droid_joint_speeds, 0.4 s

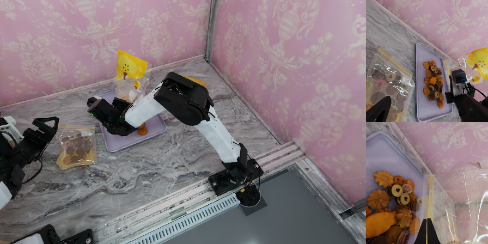R joints 50 125 80 9 59 -27, 440 -2 116, 92 -24 -31, 14 -55 82, 3. L joints 2 58 27 9 26 -40, 330 241 191, 84 -41 -35, -3 -70 72, 95. Camera -200 -9 712, 58 -25 -78, -40 -92 -1

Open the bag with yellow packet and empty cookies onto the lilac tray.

[0.00, 0.07, 0.03, 0.53, 0.05, 0.20, 1.00, 0.00, 0.00, 0.00, 0.00, 0.00, 0.00, 0.00]
